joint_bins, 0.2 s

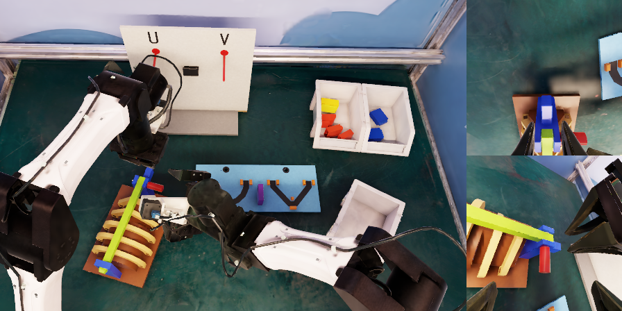R joints 53 106 57 21 2 -40, 311 98 111, 56 67 -48, 78 -23 58, 95. L joints -20 123 113 -78 0 -4, 391 155 112, 0 0 -100, -29 -96 0, 28. Camera -2 -3 859, 48 -4 -88, -2 -100 3

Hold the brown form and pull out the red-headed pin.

130 130 127 133 131 124 222 128 129 121 135 128 128 70
